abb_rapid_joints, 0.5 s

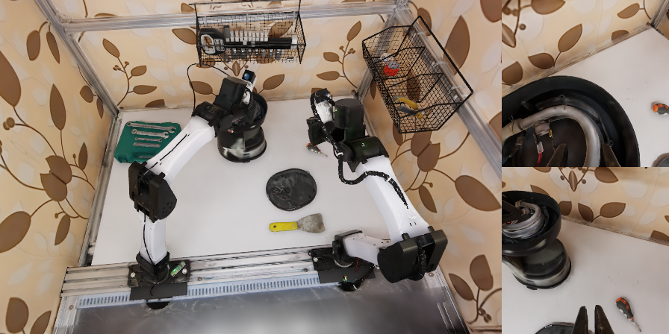R joints 10 65 67 -32 -9 -6, 349 -216 304, 81 31 -50, 35 -94 0, 6. L joints -39 115 115 -36 -5 -4, 460 -37 278, 70 -42 -58, -52 -85 -1, 24. Camera -190 -1 956, 52 -2 -86, -8 -100 -2
T_ROB_R: MoveAbsJ [9.6,65.0,66.5,-31.7,-8.6,-5.5], vmax, fine, tool0;
T_ROB_R: g_MoveTo 5.6;
T_ROB_L: MoveAbsJ [-39.4,114.7,114.7,-36.1,-5.4,-4.2], vmax, fine, tool0;
T_ROB_L: g_MoveTo 24.3;

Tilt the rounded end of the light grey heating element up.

T_ROB_R: g_MoveTo 5.5;
T_ROB_L: MoveAbsJ [-39.4,116.5,113.0,-32.4,-5.1,-4.1], vmax, fine, tool0;
T_ROB_L: g_MoveTo 24.4;
